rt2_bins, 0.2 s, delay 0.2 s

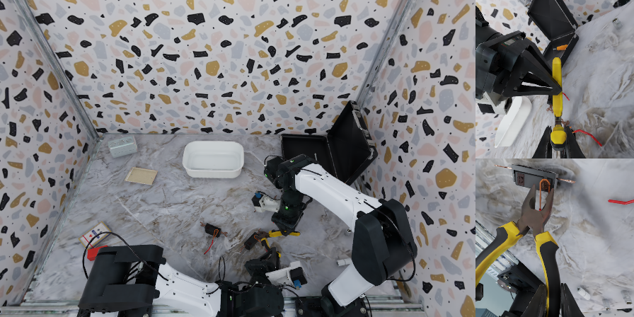R 199 -186 129, -19 -2 -98, 81 -57 -15, 14. L 127 -141 136, 84 -48 -24, -48 -47 -74, 14. Camera -145 -12 855, 66 -4 -75, -3 -100 3

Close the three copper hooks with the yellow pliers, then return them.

0 129 125 126 128 128 133 255 128 123 127 128 128 133 255
